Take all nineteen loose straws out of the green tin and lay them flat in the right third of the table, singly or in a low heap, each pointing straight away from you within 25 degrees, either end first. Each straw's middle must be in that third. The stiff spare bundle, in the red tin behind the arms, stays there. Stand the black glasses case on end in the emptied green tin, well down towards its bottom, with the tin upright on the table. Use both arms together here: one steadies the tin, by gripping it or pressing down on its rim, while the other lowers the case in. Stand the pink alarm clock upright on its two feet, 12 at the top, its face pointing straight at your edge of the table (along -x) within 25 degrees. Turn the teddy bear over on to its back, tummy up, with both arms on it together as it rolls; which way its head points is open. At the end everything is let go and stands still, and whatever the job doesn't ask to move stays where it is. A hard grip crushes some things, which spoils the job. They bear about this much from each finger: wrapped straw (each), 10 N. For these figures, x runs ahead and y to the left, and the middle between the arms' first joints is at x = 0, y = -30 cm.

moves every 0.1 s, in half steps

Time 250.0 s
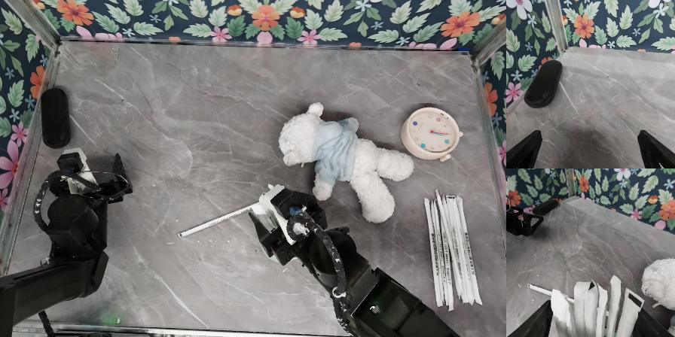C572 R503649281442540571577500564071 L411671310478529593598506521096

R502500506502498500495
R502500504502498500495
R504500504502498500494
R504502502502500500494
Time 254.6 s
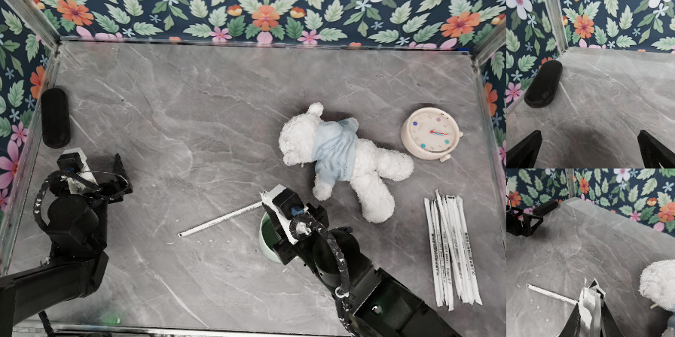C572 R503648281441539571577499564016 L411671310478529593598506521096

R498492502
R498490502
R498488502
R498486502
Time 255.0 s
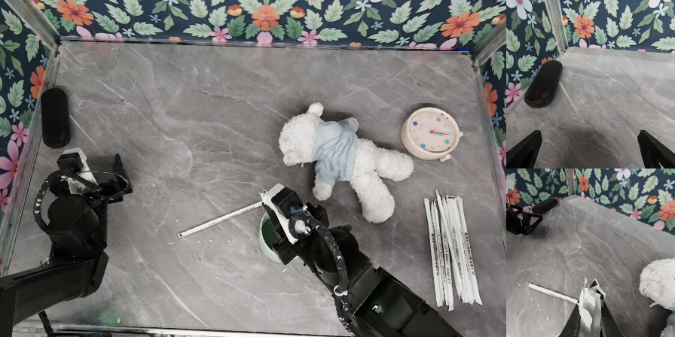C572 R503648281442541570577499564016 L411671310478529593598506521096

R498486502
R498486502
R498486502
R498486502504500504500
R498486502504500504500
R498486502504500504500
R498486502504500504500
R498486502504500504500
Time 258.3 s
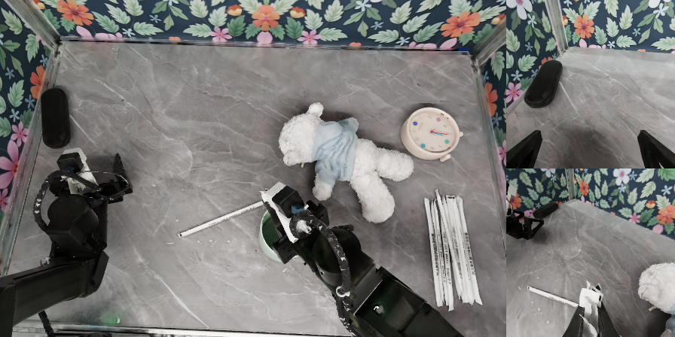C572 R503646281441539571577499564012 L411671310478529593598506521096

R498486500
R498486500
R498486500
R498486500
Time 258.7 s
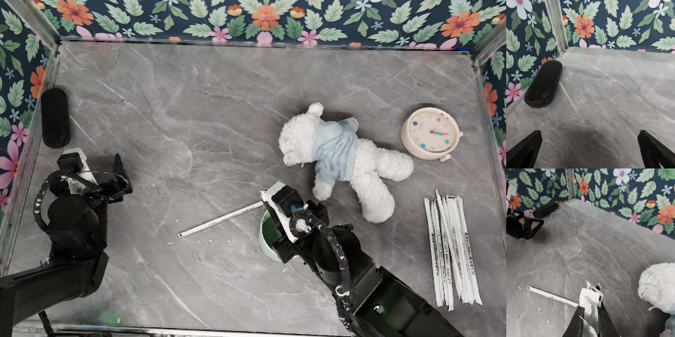C572 R503645282441539571577499564012 L411671310478529593598506521096

R498488500
R498492500
hold
hold
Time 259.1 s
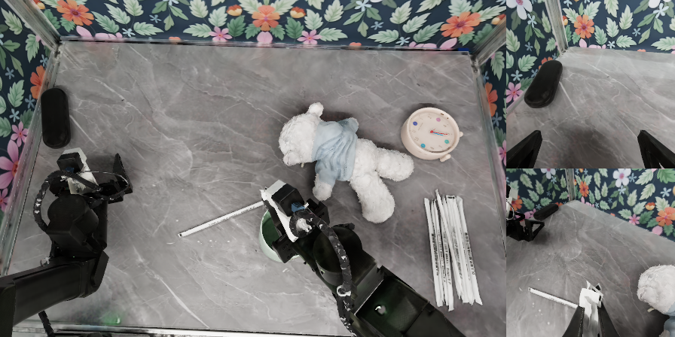C572 R503644282441539571577499564012 L411671310478529593598506521096

hold
R500494502
R500488502
R496472504
R496460504
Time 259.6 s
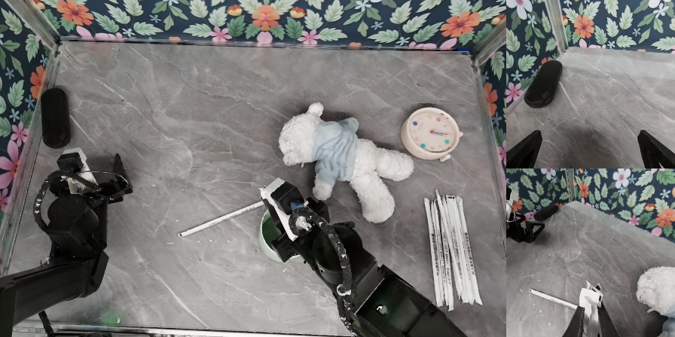C572 R502641282441539571577499564012 L411671310478529593598506521096

R494444506
R496440506
R496432506
R496430506
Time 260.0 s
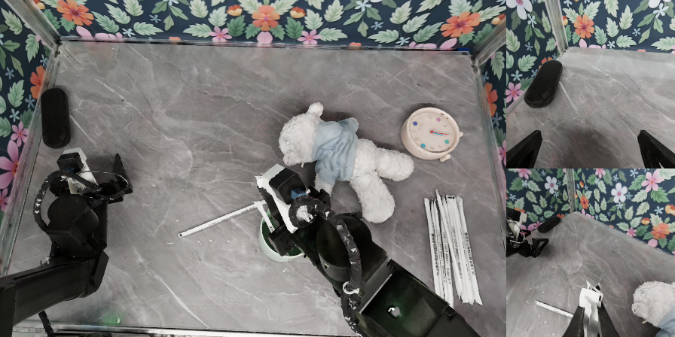C572 R500628284441536572577500564012 L411671310478529593598506521096

R496424508494500494500
R496422508494500494500
R495428510492500492500
R491442512490500491500
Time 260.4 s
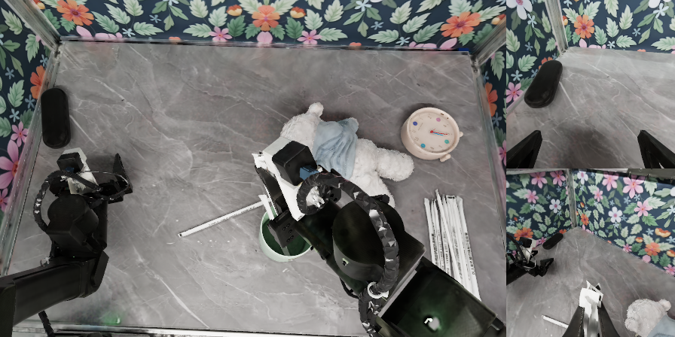C572 R499608285440532573577500564012 L411671310478529593598506521096

R489450515487500487500
R489450515487500487500
R491456512487500489500
R493464512487500489500
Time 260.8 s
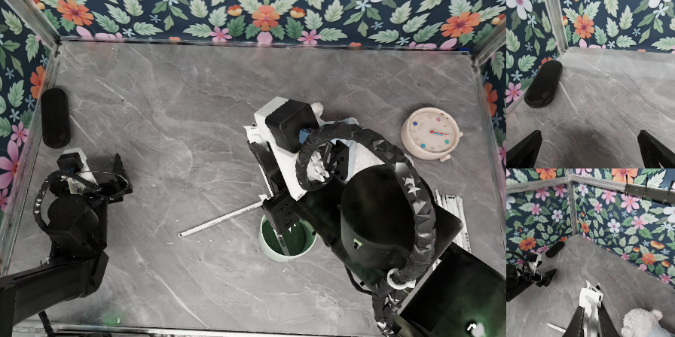C572 R498591287440532573577500564012 L411671310478529593598506521096

R495490510487500489500
R495508510487498489500
R494530508487498489500
R494534508490500491500
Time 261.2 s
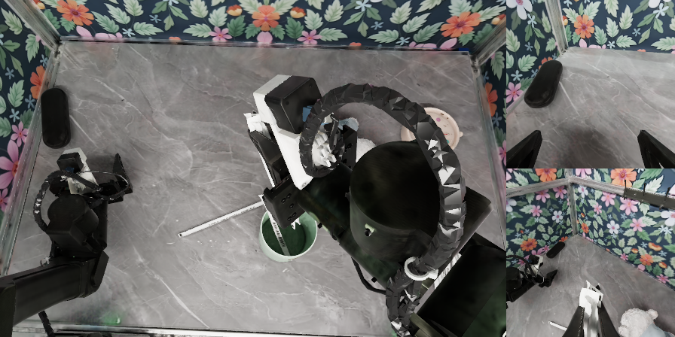C572 R498587288440535572577500564012 L411671310478529593598506521096

R492534506492500492500
R490528508494500494500
R490524508496500494500
R491524510496500496500
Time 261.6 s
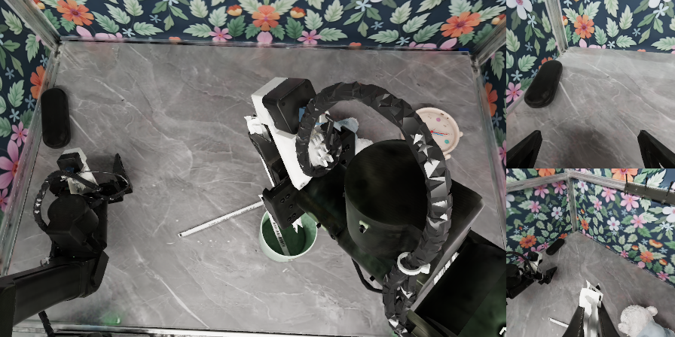C572 R498589288441537572577500564012 L411671310478529593598506521096

R492520508
R494514504
R498508502
R498506502
R500506502
R498506500
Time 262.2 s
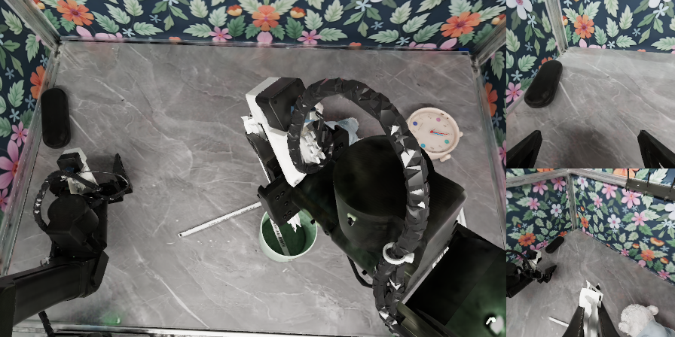C572 R497590288441539571577500564012 L411671310478529593598506521096

R498506500
hold
hold
hold
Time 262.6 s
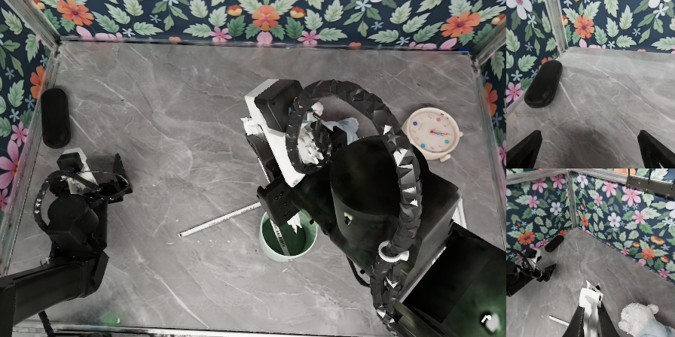C572 R497591289441539571577500564012 L411671310478529593598506521096

hold
hold
R510496500
R520496499
R550498496
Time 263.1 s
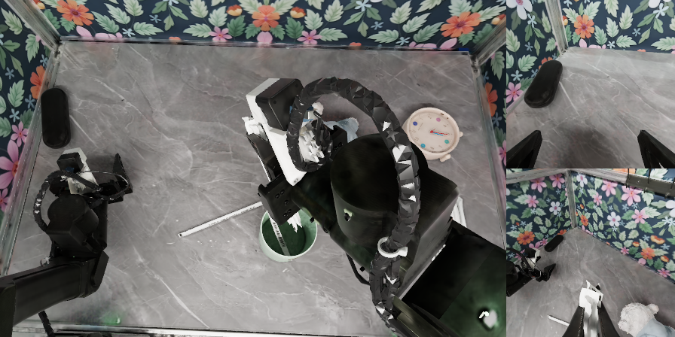C572 R498592289442540571577500563012 L411671310478529593598506521096

R578492490
R615490476
R634490465504494502500
R642510457504492502500
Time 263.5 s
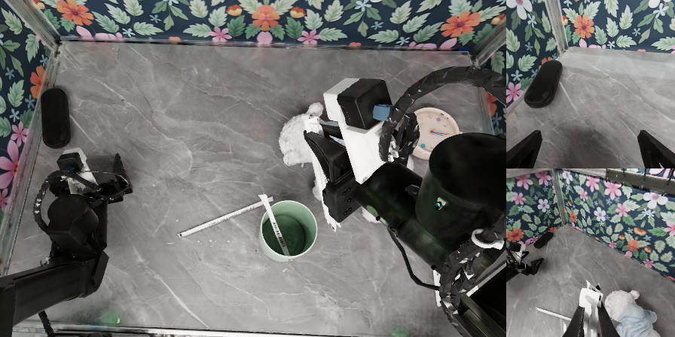C572 R518593290445539574580500559012 L411671310478529593598506521096

R636528453502488500500
R624552450498486498500
R616558450496482498500
R608568449486488497500
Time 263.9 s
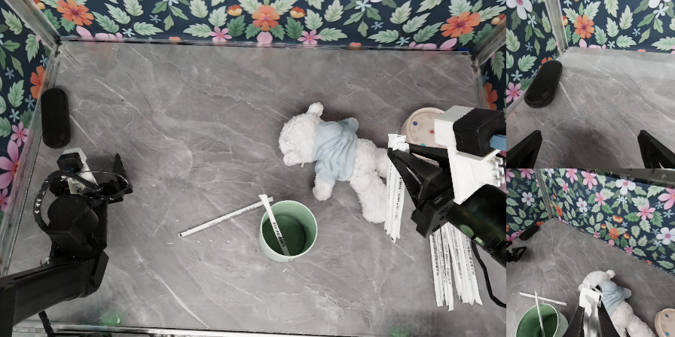C572 R545601287449540577584500555012 L411671310478529593598506521096

R603572445478492495500
R595582443466498492500
R593592443460504492500
R593604445454508492500
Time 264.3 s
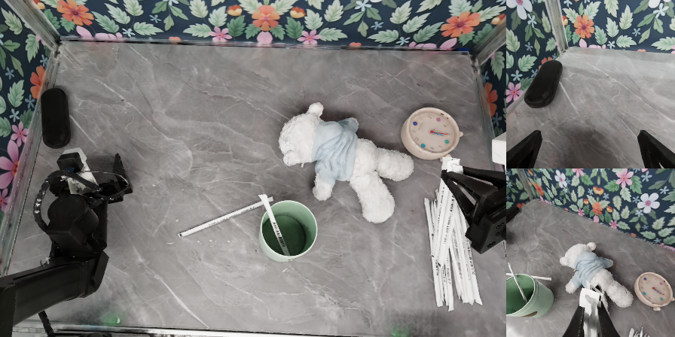C572 R566612282459552575588503547012 L411671310478529593598506521096

R594610449450510492500
R592618451450512492500
R588620454449514490500
R586626456447518489500
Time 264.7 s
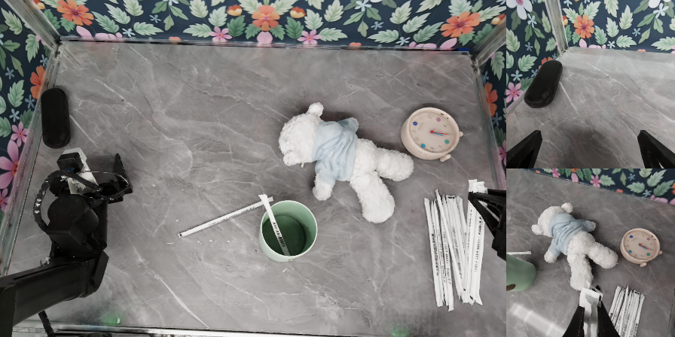C572 R584630278470570564594508534012 L411671310478529593598506521096

R588630462447522487500
R587638468445526487500
R585640474443530485500
R578642488443534481500
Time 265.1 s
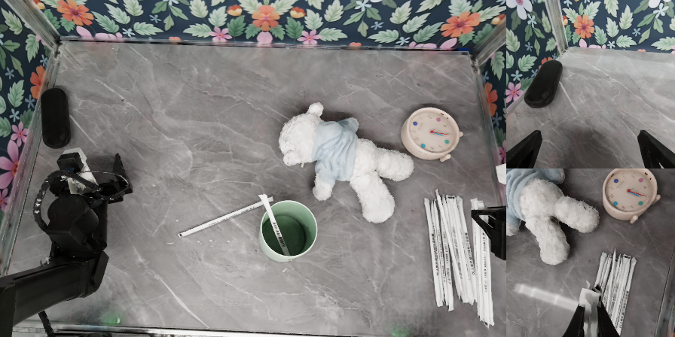C572 R598652275482587546598510519012 L411671310478529593598506521096

R572644498443538479500
R553640509447536479500
R537632516453534480500
R523606519469526486500
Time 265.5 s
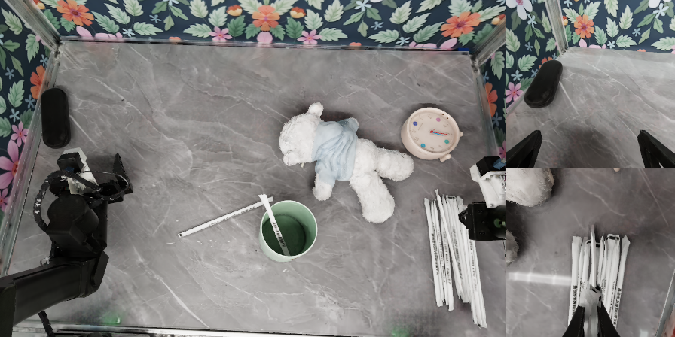C572 R605675278495597523600504503012 L411671310478529593598506521096

R515586517483520489500
R509560512492512494500
R502544510496508496500
R498532506
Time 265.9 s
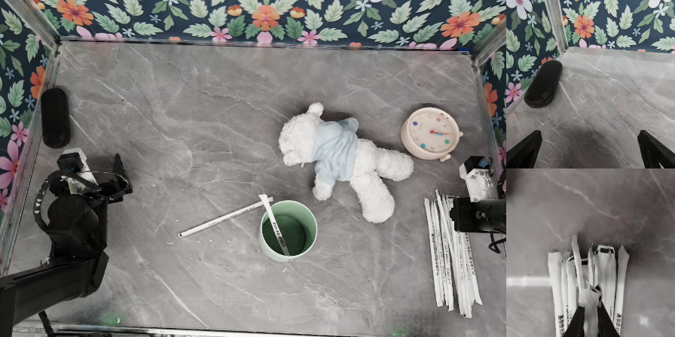C572 R607684281501598520600500497012 L411671310478529593598506521096

R494526498
R492520494494500502500
R490516493494500504500
R490512491492500504514
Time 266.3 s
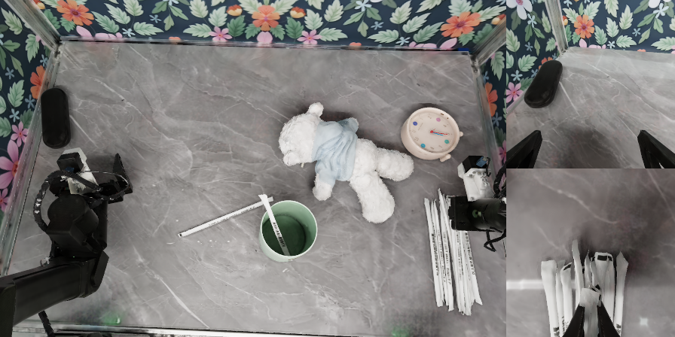C572 R608686282502598521600499496014 L411671310478529593598506521096

R487510489492500504513
R487508487492500504508
R485508485490500504500
R485508485490500504500
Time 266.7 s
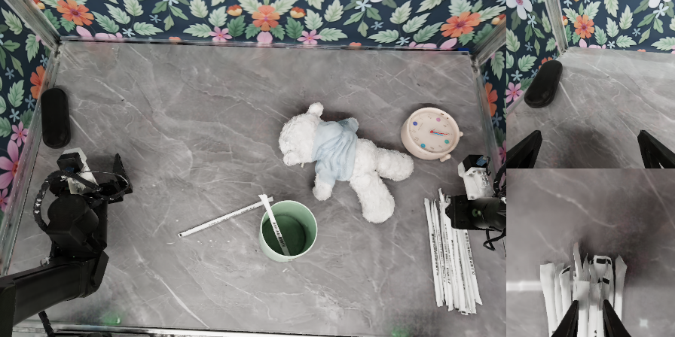C572 R608687283502598521600498496024 L411671310478529593598506521096

R485508483490500504500
R489506485492500504500
R493504488494500502500
R498502492
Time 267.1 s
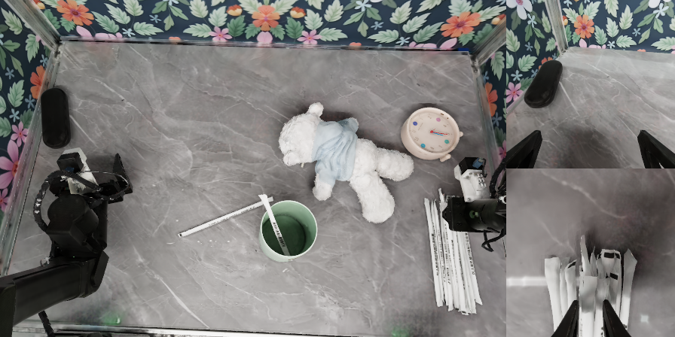C572 R607687281501598518600500496024 L411671310478529593598506521096

hold
hold
hold
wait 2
R500482502
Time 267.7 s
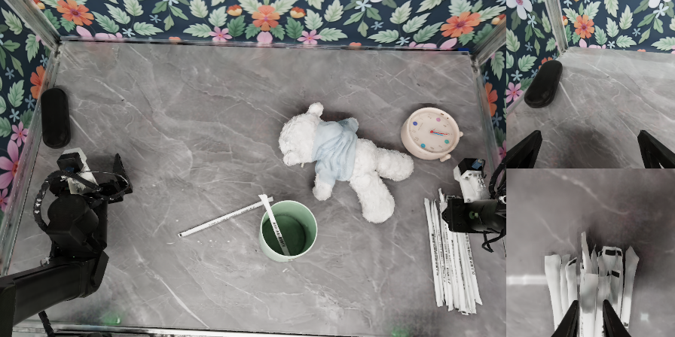C572 R606688280500599517600500496024 L411671310478529593598506521096

R500464502
R498422502510494502500
R498380508522490503500
R474350499542478508500
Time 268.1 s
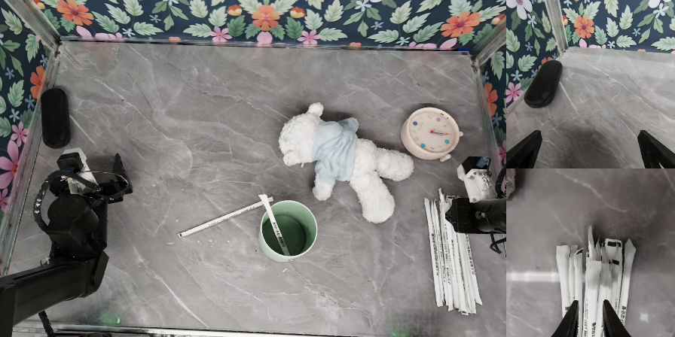C572 R605679280499598519600502499024 L411671310478529593598506521096

R449340486557470513500
R414360466559464519505
R388384455555460521505
R369408450551458523506
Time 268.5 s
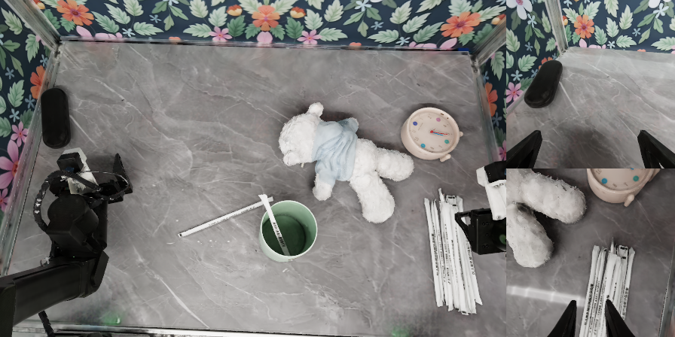C572 R595658275490588545599505513029 L411671310478529593598506521096

R363416451551460521500
R355422451551462521506
R350426453551462521500
R350434455549466522505
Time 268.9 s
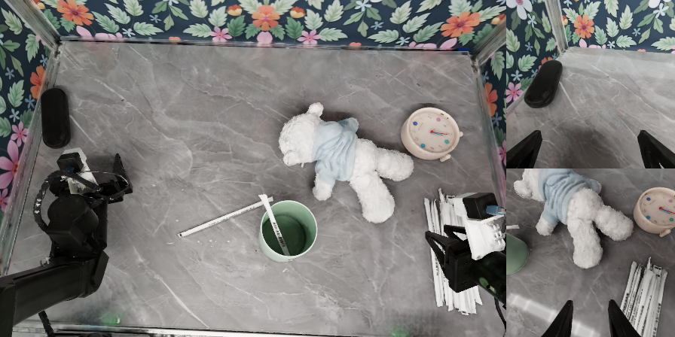C572 R574648266474574562594505534035 L411671310478529593598506521096

R352440455545470522500
R366448465543476522500
R387450478541482520500
R412456492537492518500
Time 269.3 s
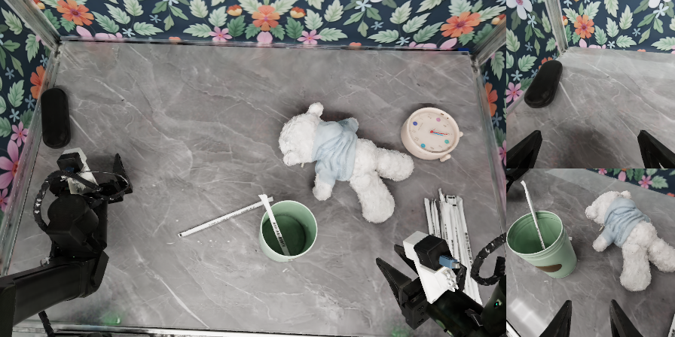C572 R550644256453559566583504555037 L411671310478529593598506521096

R424456504537500518500
R428454512539504518500
R429450518541508520500
R417450530535514518500
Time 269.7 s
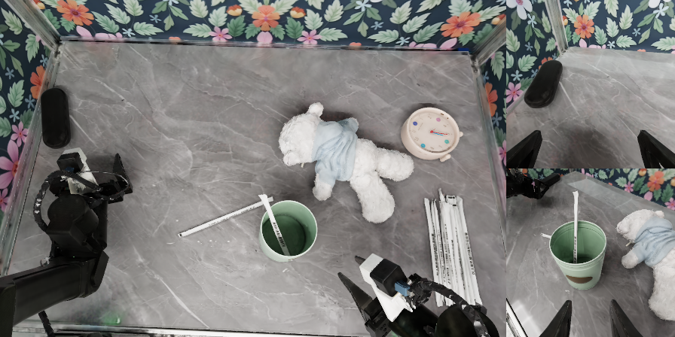C572 R534644252442550564575500566037 L411671310478529593598506521096

R408450539529520519500
R409460559523526519500
R415468572519528521500
R444462573519526525500
